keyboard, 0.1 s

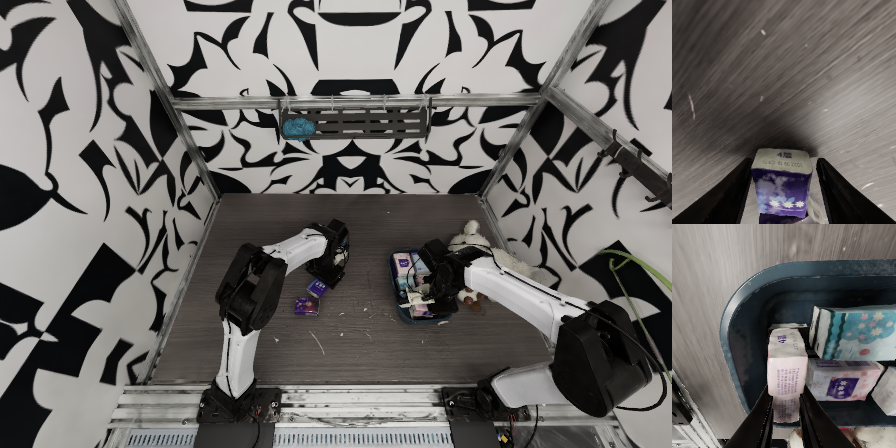R 274 730 285, 1 100 1, -6 -1 100, 20. L -36 779 392, 1 100 1, 80 0 -60, 62. Camera 801, 0 78 63, 100 0 0

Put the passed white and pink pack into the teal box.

R> x5 L> x3
